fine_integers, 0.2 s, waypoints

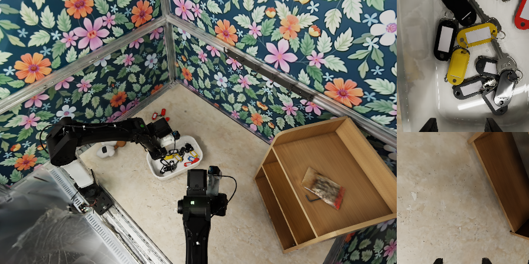R 292 -155 214, 55 -17 -82, 38 -82 43, 33. L 317 202 89, 22 -4 -97, -32 -95 -4, 37. Camera 60 -259 1010, 41 37 -83, 67 -74 0
29232,-15518,21447,26196,7266,7316,3287,31672,20245,8885,-30759,5194,-3546,3697

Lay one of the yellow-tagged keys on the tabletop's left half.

29229,-15502,21443,26196,7266,7316,3358,32316,20382,8968,-30662,4911,-3855,3722
